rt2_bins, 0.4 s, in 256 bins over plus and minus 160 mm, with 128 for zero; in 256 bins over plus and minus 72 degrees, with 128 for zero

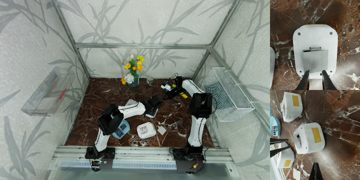R 401 -179 109, -8 65 -75, 59 -58 -57, 0. L 308 -58 77, 44 -21 -87, -44 -90 -1, 22. Camera -131 60 892, 62 1 -78, 1 -100 0

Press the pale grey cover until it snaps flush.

0 128 128 128 128 128 128 255 132 124 112 128 128 128 196
